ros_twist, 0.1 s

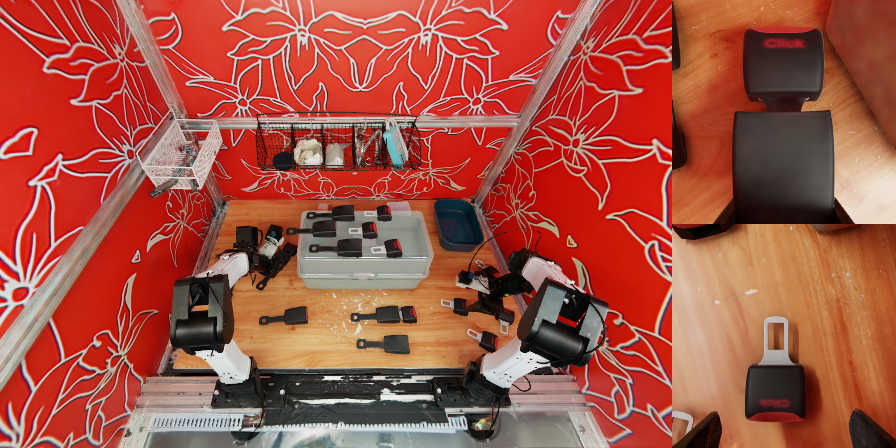R 250 -361 72, 14 44 -89, 97 -24 3, 74. L 381 281 62, 44 -28 -85, -48 -87 4, 48. Camera -129 66 887, 65 0 -76, 0 -100 0

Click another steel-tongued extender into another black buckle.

right_twist: {linear: {x: 0.004, y: -0.030, z: -0.012}, angular: {x: -0.06, y: 0.01, z: -0.01}}
right_gripper: {position: 0.074}
left_twist: {linear: {x: 0.002, y: 0.001, z: 0.005}, angular: {x: 0.04, y: -0.01, z: -0.01}}
left_gripper: {position: 0.004}
